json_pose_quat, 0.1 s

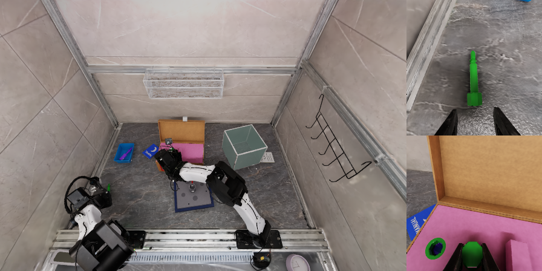R 412 117 129, 90 15 -41, 16 -99 1, 20. L 181 437 51, 58 19 -79, 31 -95 0, 40. Camera -131 -48 905, 65 -1 -76, 0 -100 1
{"right": {"position": [0.412, 0.117, 0.129], "rotation": [0.041, -0.836, -0.072, -0.542], "gripper": 0.020}, "left": {"position": [0.181, 0.437, 0.051], "rotation": [0.049, -0.935, -0.149, -0.317], "gripper": 0.040}}

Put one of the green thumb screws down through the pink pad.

{"right": {"gripper": 0.036}, "left": {"rotation": [0.048, -0.935, -0.149, -0.317]}}
